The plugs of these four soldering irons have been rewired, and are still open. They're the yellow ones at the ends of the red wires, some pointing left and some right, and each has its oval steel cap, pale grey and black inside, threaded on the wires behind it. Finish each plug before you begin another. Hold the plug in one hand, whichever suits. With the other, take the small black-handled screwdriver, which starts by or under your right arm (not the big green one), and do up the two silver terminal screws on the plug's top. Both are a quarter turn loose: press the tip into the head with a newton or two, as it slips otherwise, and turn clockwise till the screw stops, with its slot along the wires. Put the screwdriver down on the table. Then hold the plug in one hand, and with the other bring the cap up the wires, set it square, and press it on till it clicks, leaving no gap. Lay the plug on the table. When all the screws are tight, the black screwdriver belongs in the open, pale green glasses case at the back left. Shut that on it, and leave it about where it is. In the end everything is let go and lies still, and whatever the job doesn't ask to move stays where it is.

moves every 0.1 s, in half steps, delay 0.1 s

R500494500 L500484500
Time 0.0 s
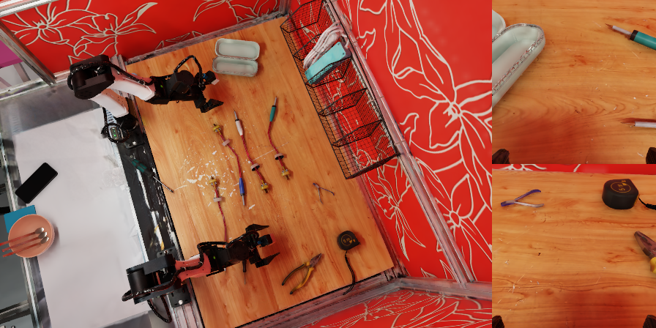C575 R531833273585542533538496408094 L479832411580554528535496407094

R500488500 L501468498
R492478497502514504500 L499440466501518498494
R486462493506528506500 L502414432501538496494
R474464488510552514489 L498426386502564497489
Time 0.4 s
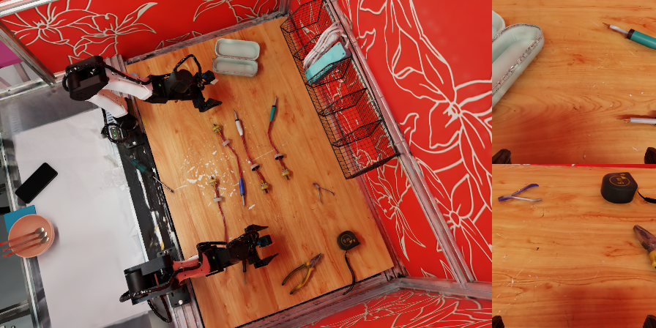C575 R530833272584544531536497407094 L478828409580554525532496405090

R468476479513572520489 L492456356503582499492
R464494467514586526487 L484494336502592504488
R459508449513596530492 L480506331502596504491
R453512440512602529489 L478506330502598501487
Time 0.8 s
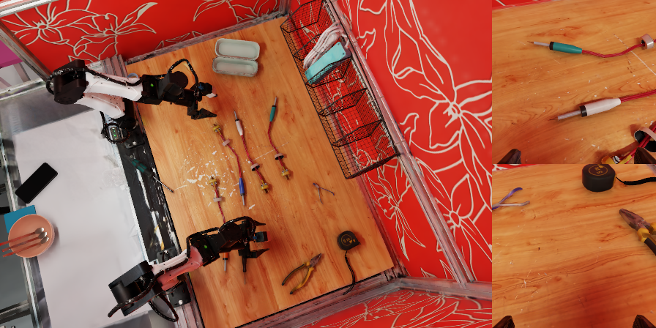C575 R523830274584553508506505400076 L477820386584552489489496401073

R450510438510602528492 L476504329503598499491
R444516439507602529489 L478508330502600497488
R438520438506602528493 L481504332502598494492
R434520437506600528489 L484510339499598490488
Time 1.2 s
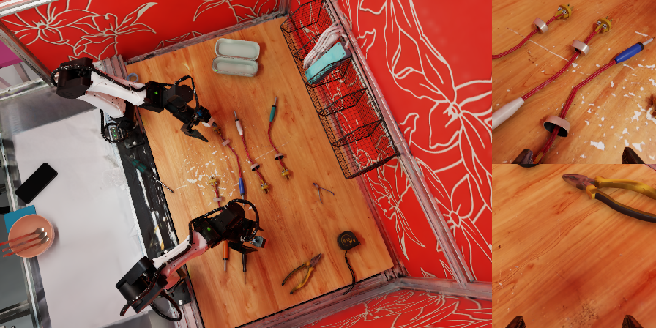C575 R517831271574565481467510406064 L474824363570555455449496414060

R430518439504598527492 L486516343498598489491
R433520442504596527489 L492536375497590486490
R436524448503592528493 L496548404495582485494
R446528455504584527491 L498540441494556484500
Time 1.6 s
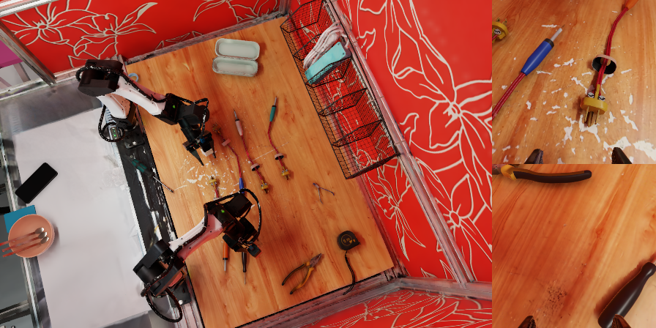C575 R509836266546576455424507435049 L471835339538557427413494451045

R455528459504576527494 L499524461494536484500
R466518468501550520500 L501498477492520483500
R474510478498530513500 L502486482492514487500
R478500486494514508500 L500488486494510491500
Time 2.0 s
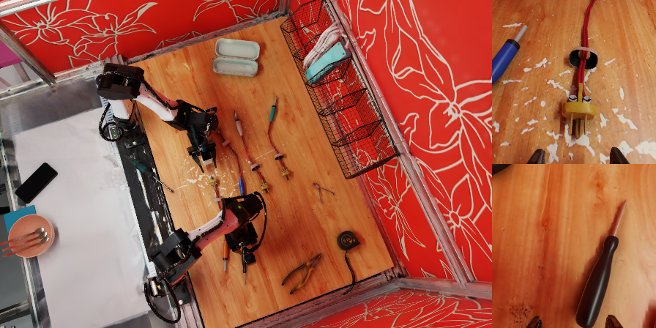C575 R505841262524582448408502461043 L471839337532554422408498461044

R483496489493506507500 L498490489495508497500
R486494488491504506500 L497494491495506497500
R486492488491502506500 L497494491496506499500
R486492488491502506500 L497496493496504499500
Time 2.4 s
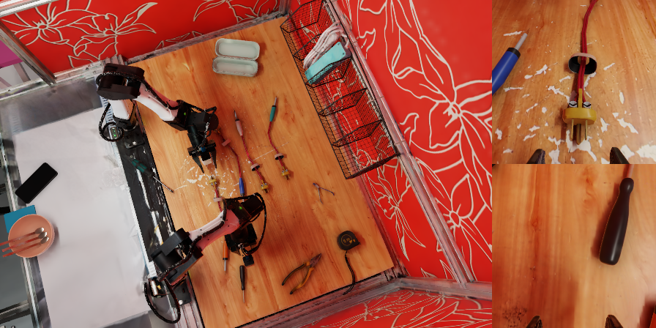C575 R505842263523582448407502463043 L472838336531553421407499462044

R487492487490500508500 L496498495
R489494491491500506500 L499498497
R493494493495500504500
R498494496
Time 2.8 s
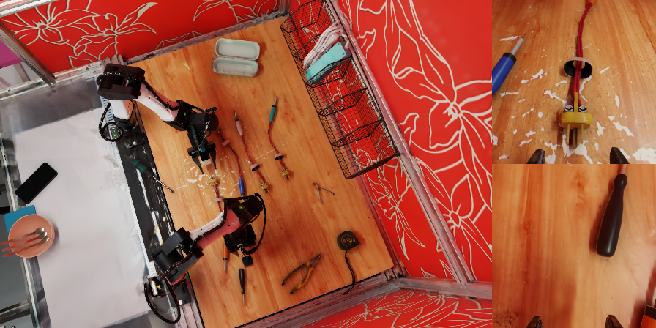C575 R503841261519581445407498464043 L471838335530551420407499464044

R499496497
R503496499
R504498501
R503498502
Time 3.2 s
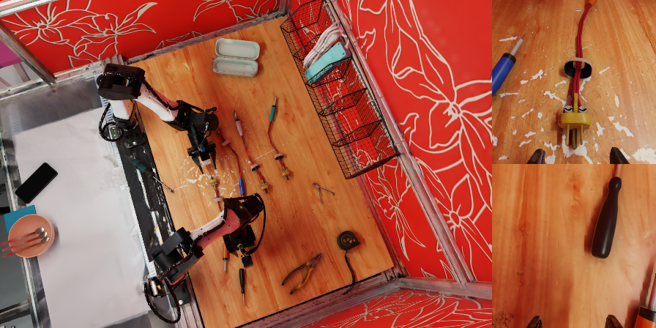C575 R503841261519581445407498464043 L471838335530551420407499464044

R504498501
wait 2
R502496489495498497500 L504510493
R502492479491500496500 L509520487500502500500
R500494460483500493500 L510526481
R498496441477500492500 L515526481
R494502426472502491500 L519518482499500497500
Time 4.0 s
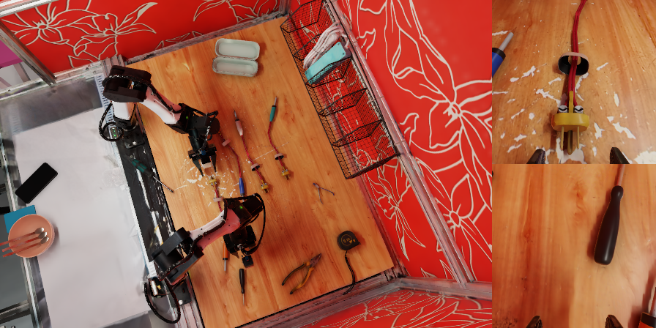C575 R503841258521577440407497463043 L471842333527552419406497467044

R497502421472502489500 L523518484
R502504425474502485500 L520512487
R504508428475500483500 L515508491502498497500
R507518442481498485500 L514502497502496497493
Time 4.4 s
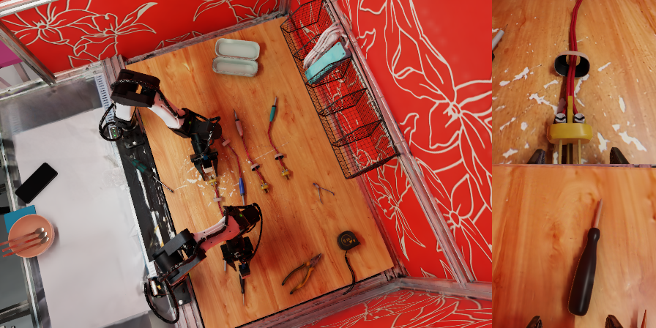C575 R501842247521569430406494466043 L472845330526551418405497468044

R508528455487498487500 L514500500502496497493
R510532473492496490500 L511500502501496498490
R510536485494496494500 L509502504503496499493
R507532493495496497500 L509502504503496499489
